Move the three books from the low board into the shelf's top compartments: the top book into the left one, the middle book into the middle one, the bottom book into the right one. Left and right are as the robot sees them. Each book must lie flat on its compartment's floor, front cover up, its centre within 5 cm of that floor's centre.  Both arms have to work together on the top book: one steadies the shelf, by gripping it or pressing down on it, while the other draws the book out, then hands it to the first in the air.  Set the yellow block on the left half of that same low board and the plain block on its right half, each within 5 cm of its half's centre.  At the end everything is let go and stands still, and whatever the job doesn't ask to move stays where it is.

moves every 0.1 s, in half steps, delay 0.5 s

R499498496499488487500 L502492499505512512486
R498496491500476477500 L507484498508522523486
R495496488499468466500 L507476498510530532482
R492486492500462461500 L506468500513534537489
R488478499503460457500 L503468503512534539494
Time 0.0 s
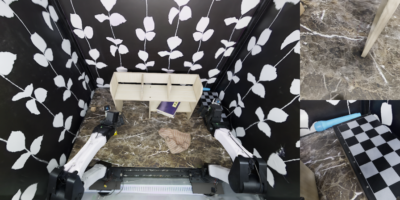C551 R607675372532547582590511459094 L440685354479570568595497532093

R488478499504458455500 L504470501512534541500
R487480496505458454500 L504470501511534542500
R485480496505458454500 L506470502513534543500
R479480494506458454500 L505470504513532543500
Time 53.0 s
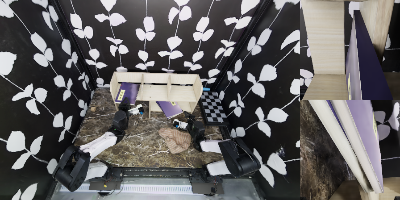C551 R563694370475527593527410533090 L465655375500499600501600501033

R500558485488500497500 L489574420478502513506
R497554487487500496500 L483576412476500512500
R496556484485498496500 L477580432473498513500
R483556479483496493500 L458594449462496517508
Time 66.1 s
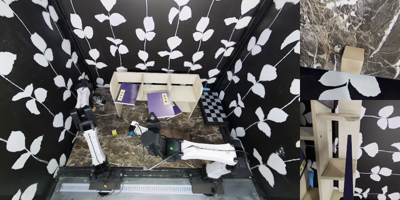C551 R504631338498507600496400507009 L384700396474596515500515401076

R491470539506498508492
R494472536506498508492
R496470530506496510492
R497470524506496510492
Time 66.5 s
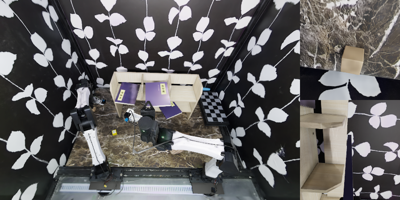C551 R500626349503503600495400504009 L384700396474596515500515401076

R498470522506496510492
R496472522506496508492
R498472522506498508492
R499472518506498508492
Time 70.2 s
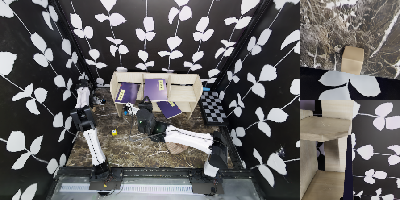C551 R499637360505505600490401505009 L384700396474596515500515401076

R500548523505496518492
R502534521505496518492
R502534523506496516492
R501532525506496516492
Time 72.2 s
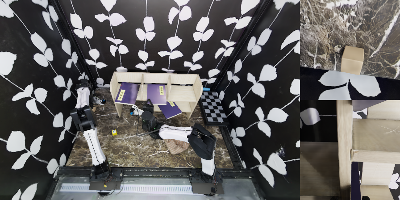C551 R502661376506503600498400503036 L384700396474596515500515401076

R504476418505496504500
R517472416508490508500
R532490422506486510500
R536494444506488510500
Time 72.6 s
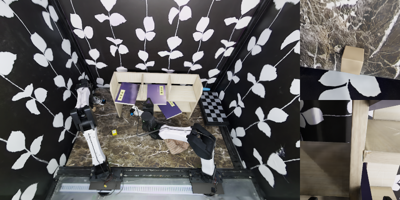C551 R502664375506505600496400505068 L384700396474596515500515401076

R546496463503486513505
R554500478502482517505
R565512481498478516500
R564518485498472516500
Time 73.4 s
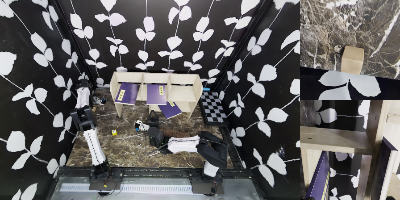C551 R511672356495508600492401508074 L384700396474596515500515401076

R534510499503468513500
R544518498502468509500
R541522509502470507500
R522518512504468507500
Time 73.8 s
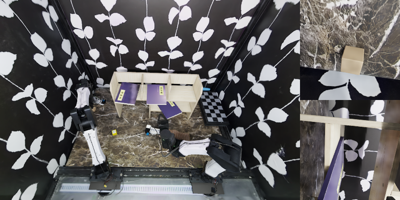C551 R525681355486515598491401513074 L384700396474596515500515401076

R509510513504470507500
R495498519509474507500
R483480524512476508500
R482472528516480509500
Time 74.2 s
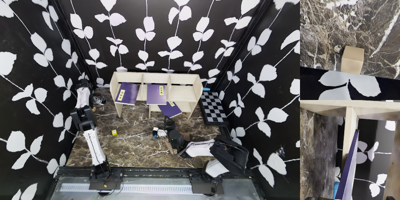C551 R534688356478519596491402518074 L384700396474596515500515401076

R482464526516484509500
R481464524516486509496
R482468520514488508500
R483476518511490505500
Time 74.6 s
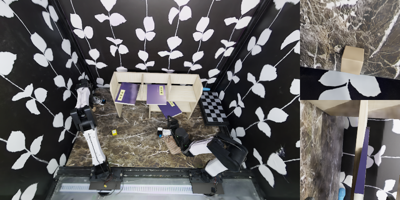C551 R537693360470521593491402519074 L384700396474596515500515401076

R485478517510492503500
R487478517510494503500
R489482518510494503500
R492484512508494502500
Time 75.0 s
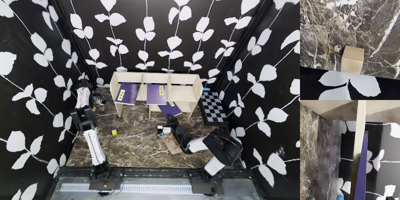C551 R536692364466518592493402516071 L384700396474596515500515401076

R494480507508494502500
R495476503510494503500
R496476501510494503500
R496478501510496503500
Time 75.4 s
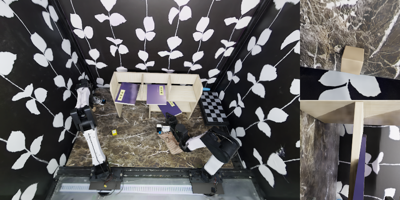C551 R534693367465517592494402516071 L384700396474596515500515401076

R496476501510496503500
R496476501510496503500
R496478501510494503500
R494478500510494503500
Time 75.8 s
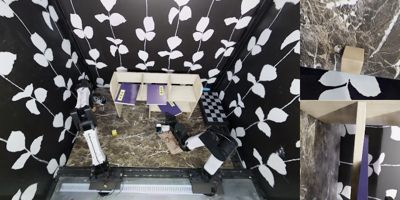C551 R534693367465517592494402516071 L384700396474596515500515401076

R496478501510494503500
R496478501510496503500
R496478501508496502500
R496478501508496502500
R496478501508494502500
R496478501508494502500
R496478501508494502500
R496478501508496502500
R496478501508496502500
R496478501508496502500
R496478501508496502500
R496480501508494502500
R496480501508496502500
R498480501508496502500
R498480501508496502500
R498480501508496502500
R498480501508496502500
R508478492508494502492 L501510502502500501500
R520478481508492502492 L502520507
R518480480508492502482 L504524507504502501500
R511482484508492502486 L504518507
R498482493508494502479 L507516506504502501495
R499484496506496502486 L508506510506502502495
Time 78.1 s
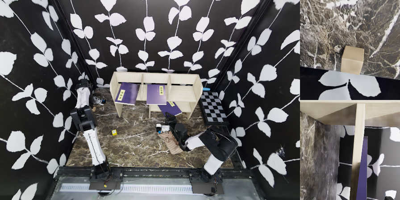C551 R533693367464517592493401516067 L384701396474596515500515401076

R499488496504496501479 L504514509504502501494
R499488498504496501486 L500528508
R499488498504498501479 L493540509
R501488498504498501486 L490550508
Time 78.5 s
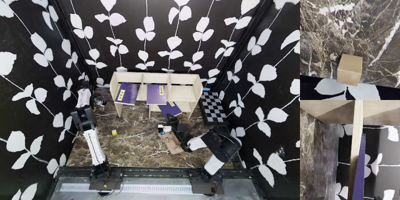C551 R536692366462516591493401514044 L385706395475596513500514401075

R501492498504498501483 L487552511
R501496498500498500488 L487556511
R501508498497498497490 L492542508501500498491
R501518496493498494491 L496526505501502498491
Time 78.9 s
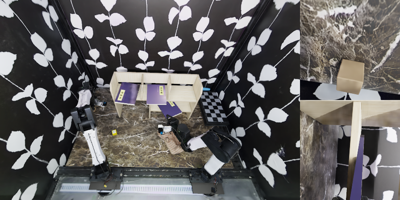C551 R535691366461515591494401514017 L384709396474596514500515401070

R499502489497500495491 L501512502501502498474
R498486485503500497491 L503506503501502498478
R498470477506500500491 L504506501499502498467
R501456473510500503491 L504506501499502498478
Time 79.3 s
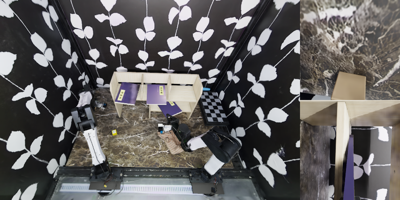C551 R535688366461510592497400509009 L382716397474595515500515401066

R504454455507502504491 L504496499499502498468
R507454444505504504492 L507486498499502498469
R512452435505506505492 L509456498501502498469
R516454434504510509492 L511430499502502501490
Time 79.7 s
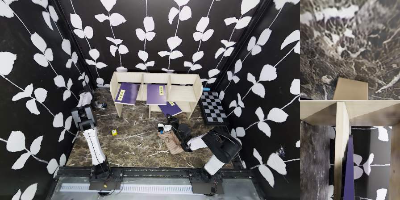C551 R535687366461510592497400509009 L382717397474595515500515401031

R520458435502512509492 L515406500504502501490
R524462430499514510492 L528410487505502495490
R525462424499516510492 L540416474505504489490
R526470435498516508492 L543430466506504487490
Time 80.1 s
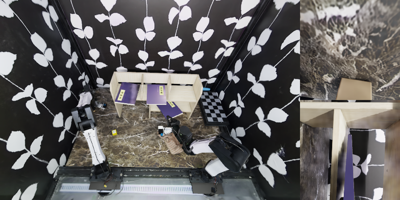C551 R534683358460510591496400509009 L382715397474596514500515401031

R527460433497520510492 L552424462519506484490
R530452427497522512492 L560418463534506482490
R532448430500522508492 L569420461541508480490
R536446444500526506492 L570414474549508480490
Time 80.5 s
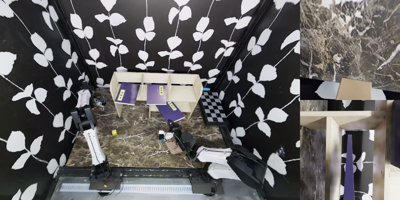C551 R535676346462508592499400509009 L383707397475596516500516401031

R540452461499528502492 L563424484548508482490
R540450474502528499492 L563440482544510483490
R541446480505526497492 L568448477542512483490
R539442486507526496492 L571450474540514484490
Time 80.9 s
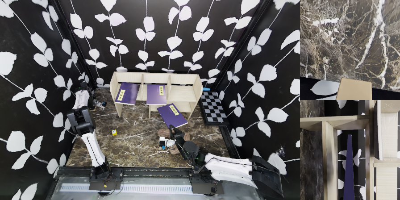C551 R535670332463507593504400509009 L392700387484597520499520402031

R537432496509524496492 L576446473542516485490
R535426508511524499492 L579444476541518486490
R537420516512526501492 L584450473541520486490
R529434514510520503492 L568458488534516491490
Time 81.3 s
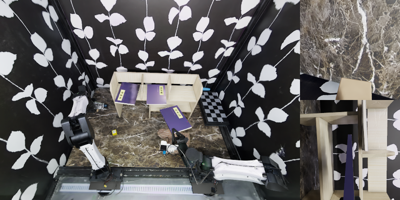C551 R538664326472506596503400508009 L401693380494593537497536407031

R521434520510516501492 L569462484534518491490
R514432525511512499492 L570462480536518491490
R508426529513508497492 L578466466536520489490
R509420534512506501492 L585458463539522488490
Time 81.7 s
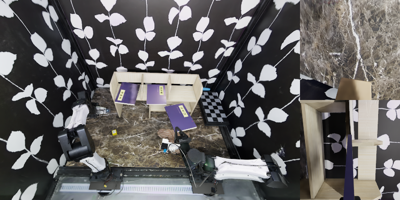C551 R541655326481503598501400503009 L411688371502587550494550413031

R512414539513506504492 L586456468541522486490
R510416538513506504492 L581460470539522486490
R507424543510504503492 L583462469539524486490
R501432548506502502492 L586462468539526486490
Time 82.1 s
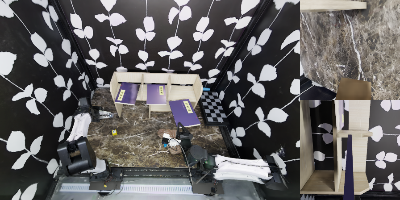C551 R544648330490500599498400500009 L421687365509581558490559420031

R500440546504500501492 L581464470537524487490
R497444547502500501492 L581464470537524485490
R495450546499498502492 L576466471535524485490
R495450546501500504492 L572468472533522486490
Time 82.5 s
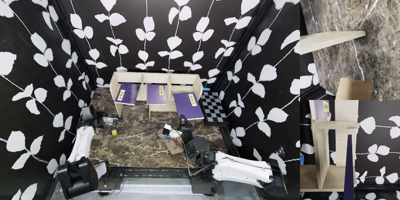C551 R546639337497496600497400496009 L432684357518570569485571431031

R494460529501496504492 L552470483526516489490
R493466525500496506492 L545470488524514490490
R492472523498496506492 L540474490522512489490
R495470526498498508492 L541478486520512489490
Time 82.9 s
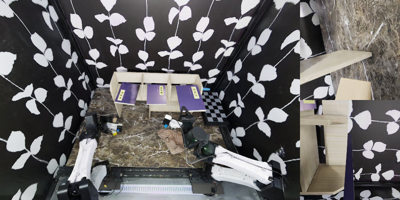C551 R548631346502496600495400496009 L443682351530559575481581444031

R496470522500498508492 L537476487519512491490
R497472518500498508492 L531476492519510493490
R498474514500498508492 L529478493517510492490
R498472514500498508492 L527480493517508492490
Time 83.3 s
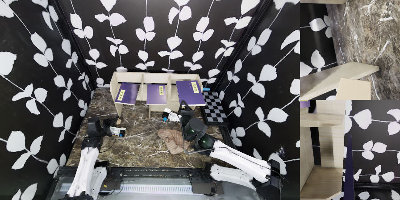C551 R547628351504498600494400499009 L450680347537551578480586453031

R499472512502498509492 L527480493515508492490
R500472515502498509492 L527478493515508492490
R500474508504498509492 L519478497514506494490
R501476504504498507492 L513480499512504495490
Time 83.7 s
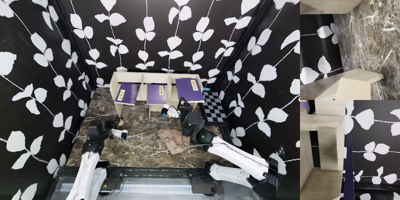C551 R546627355504501600494400502009 L454679345541547578480589458031

R502476499506498508492 L510484501510502494490
R502474499506498508492 L510486501509502496490
R502474499506498508492 L510486501509502496490
R502474499506500508492 L508484502509502496490
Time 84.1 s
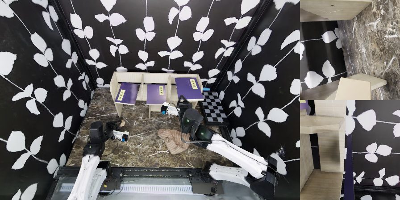C551 R546626358505504600495400504009 L456678343544542579480591463031

R505474497506500508492 L505484504509502496490
R505472497506500510492 L505484504509502496490
R503472497506498510492 L505484504509502496490
R503472497506498510492 L508484502509502496490
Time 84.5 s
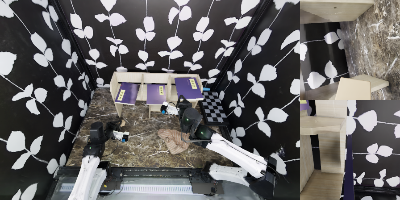C551 R546626358504504600494400504009 L457678343545542579480591463031

R503472497508498508492 L508484502509502496490
R505470497508500508492 L508484502509502496490
R505470497508500508492 L505484504509502496490
R505470497508500508492 L505484504509502496490
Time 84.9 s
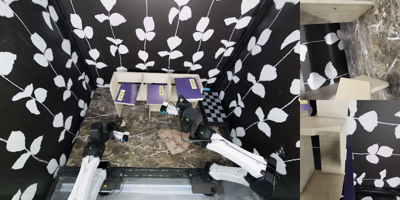C551 R546627358504504600494400505009 L457678343545542579480591463031

R503470497508498508492 L505486504507502496490
R502470499508498508492 L506488502507502496490
R503470497508498508492 L506490500507502496490
R505470497508500508492 L506490500505502495490
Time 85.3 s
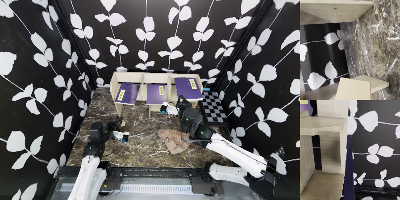C551 R546627358504505600494400505009 L457677343545542579480591463031

R505470497508500508492 L506490500505502495490
R505470497508500508492 L506488500505502497490
R505470497508500508492 L506488500505502497490
R505470497508500508492 L506488500507502498490
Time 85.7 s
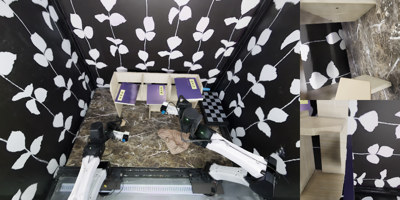C551 R546627358504505600494400505009 L457677344545541580480591464031

R505474497506500508492 L506488502507502498490
R503478497506500508492 L504488501507502498490
R502480499506500508492 L504488501505502497490
R502482499505500505492 L506488502505502497490
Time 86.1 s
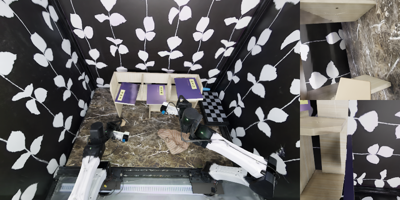C551 R546626358504504600494400505009 L457677344545541580480591464031

R502482499505498505492 L506488500505502497490
R510510494508498508492 L506488500505502497490
R517540490509500511492 L504488501505502497490
R520554487509500511492 L504488501505502497490
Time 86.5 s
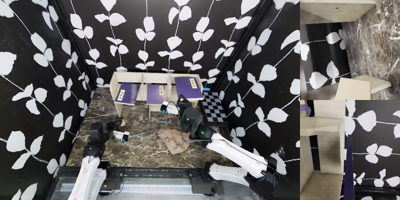C551 R546625358504504600495400504009 L457677343545541580480591464031

R514564495506500508492 L506488502505502497490
R507556506506500508492 L508488500505502497490
R503560513506500508492 L506488500505502497490
R499546512505498505492 L504488501505502497490
R496556515505498505492 L504490501505502497490
R500560516504498507492 L506488502505502497490
